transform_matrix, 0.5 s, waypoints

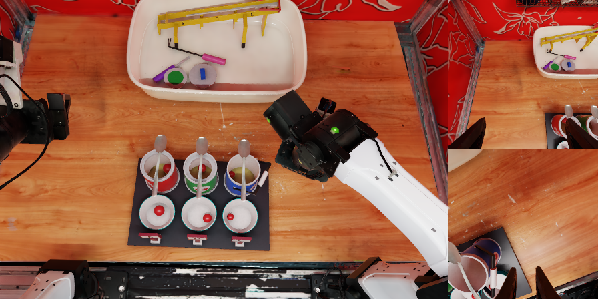R 251 -161 163, 27 -11 -96, -40 -92 -1, 19. L 275 303 347, 77 0 -64, -1 -100 0, 81. Camera -12 18 860, 38 -3 -93, 1 -100 3
right matrix: 0.877 -0.398 0.269 0.251 -0.383 -0.917 -0.109 -0.161 0.290 -0.007 -0.957 0.163; gripper: 0.019
left matrix: 0.638 -0.005 0.770 0.275 -0.007 -1.000 -0.001 0.303 0.770 -0.005 -0.638 0.347; gripper: 0.081

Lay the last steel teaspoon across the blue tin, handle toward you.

right matrix: 0.876 -0.421 0.237 0.248 -0.408 -0.907 -0.103 -0.180 0.258 -0.006 -0.966 0.164; gripper: 0.020
left matrix: 0.641 -0.007 0.767 0.275 -0.011 -1.000 0.000 0.303 0.767 -0.008 -0.642 0.347
